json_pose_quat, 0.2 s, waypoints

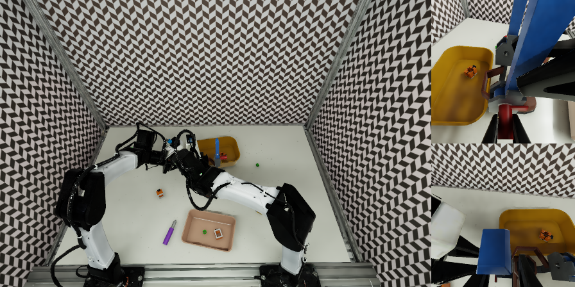R 385 34 214, 88 14 -45, 16 -99 0, 28. L 393 71 154, 11 -90 -41, -98 -16 10, 14. Camera -114 -56 892, 63 0 -77, -1 -100 -1
{"right": {"position": [0.385, 0.034, 0.214], "rotation": [0.042, -0.850, -0.066, -0.521], "gripper": 0.028}, "left": {"position": [0.393, 0.071, 0.154], "rotation": [0.381, 0.657, -0.525, 0.386], "gripper": 0.014}}

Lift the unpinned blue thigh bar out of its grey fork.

{"right": {"position": [0.385, 0.034, 0.215], "rotation": [0.039, -0.850, -0.062, -0.521]}, "left": {"position": [0.394, 0.071, 0.154], "rotation": [0.384, 0.653, -0.529, 0.383], "gripper": 0.000}}
